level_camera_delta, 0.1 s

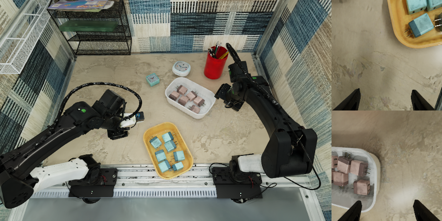R 251 714 477, -4 92 38, 83 25 -50, 67. L -181 707 356, 26 91 32, 18 28 -94, 67. Camera 860, -2 86 52, 100 2 0

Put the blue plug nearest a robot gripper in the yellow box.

R498496505502499501501 L500502504500499500501
